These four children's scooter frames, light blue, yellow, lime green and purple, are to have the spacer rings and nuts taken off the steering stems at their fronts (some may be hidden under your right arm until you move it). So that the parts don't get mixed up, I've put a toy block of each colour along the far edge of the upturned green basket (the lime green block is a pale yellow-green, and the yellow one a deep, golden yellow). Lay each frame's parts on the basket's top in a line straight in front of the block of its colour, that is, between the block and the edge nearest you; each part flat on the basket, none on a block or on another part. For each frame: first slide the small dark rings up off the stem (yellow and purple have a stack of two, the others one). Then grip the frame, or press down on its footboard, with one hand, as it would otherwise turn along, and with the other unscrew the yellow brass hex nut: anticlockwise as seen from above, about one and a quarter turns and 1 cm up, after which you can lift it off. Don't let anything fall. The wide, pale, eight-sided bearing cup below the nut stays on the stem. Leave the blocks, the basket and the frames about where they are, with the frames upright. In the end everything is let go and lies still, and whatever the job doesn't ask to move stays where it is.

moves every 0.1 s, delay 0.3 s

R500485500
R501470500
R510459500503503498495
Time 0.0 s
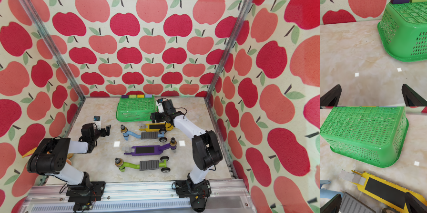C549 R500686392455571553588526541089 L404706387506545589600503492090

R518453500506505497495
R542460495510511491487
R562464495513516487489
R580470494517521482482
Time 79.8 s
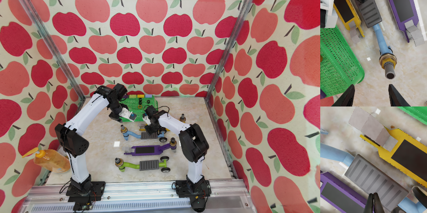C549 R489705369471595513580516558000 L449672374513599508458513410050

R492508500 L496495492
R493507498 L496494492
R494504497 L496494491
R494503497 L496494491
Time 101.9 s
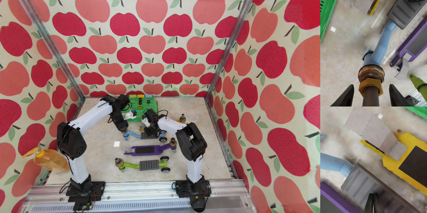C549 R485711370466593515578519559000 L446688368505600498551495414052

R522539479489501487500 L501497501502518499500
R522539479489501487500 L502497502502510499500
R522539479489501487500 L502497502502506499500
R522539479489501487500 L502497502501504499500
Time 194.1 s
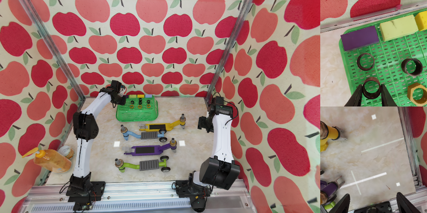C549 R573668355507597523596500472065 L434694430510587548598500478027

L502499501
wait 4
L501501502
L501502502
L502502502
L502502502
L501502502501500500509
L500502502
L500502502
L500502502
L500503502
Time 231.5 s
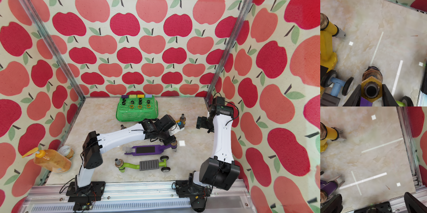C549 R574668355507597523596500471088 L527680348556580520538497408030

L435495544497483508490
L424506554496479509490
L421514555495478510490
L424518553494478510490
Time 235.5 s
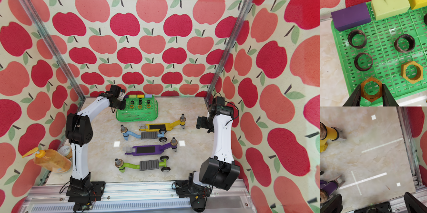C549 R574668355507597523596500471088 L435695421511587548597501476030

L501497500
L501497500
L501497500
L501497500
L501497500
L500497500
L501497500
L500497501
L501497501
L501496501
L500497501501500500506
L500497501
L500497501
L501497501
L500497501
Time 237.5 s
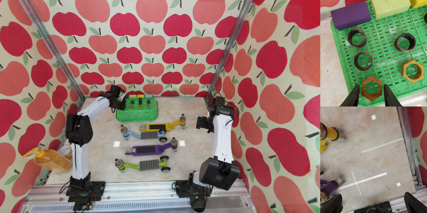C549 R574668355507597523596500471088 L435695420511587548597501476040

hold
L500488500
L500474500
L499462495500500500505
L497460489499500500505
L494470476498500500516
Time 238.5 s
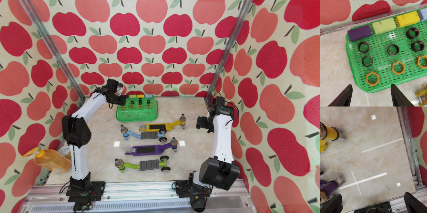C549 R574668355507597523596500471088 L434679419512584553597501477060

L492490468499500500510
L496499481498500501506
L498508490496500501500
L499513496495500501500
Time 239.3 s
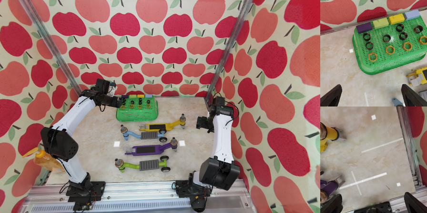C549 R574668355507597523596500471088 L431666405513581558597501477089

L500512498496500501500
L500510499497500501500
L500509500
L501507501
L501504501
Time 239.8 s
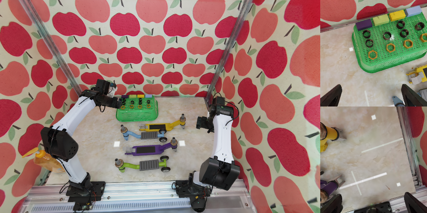C549 R574668355507597523596500471088 L431667404513582556597501477089

hold
hold
L500498500
L500498500
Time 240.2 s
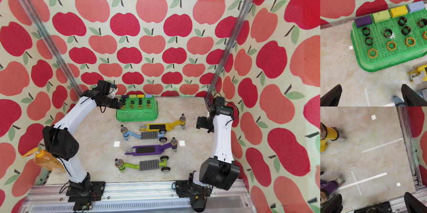C549 R574668355507597523596500471088 L431669404512583554597501477089

L500498500
L500498500
L500498500
hold
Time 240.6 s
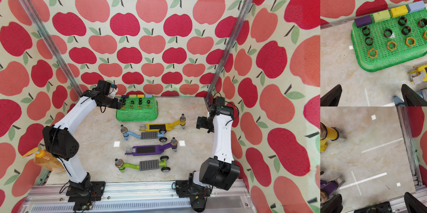C549 R574668355507597523596500471088 L431669404512583554597501477089

hold
hold
hold
hold
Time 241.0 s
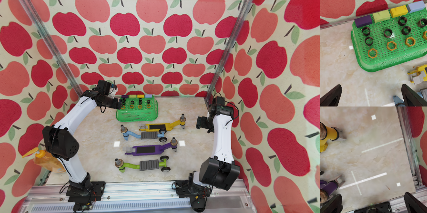C549 R574668355507597523596500471088 L431669404512583554597501477089

hold
hold
hold
hold
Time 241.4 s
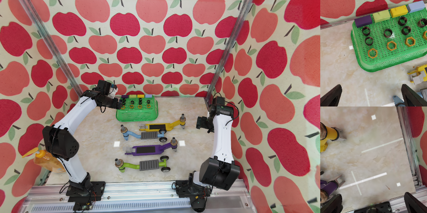C549 R574668355507597523596500471088 L431669404512583554597501477089

done
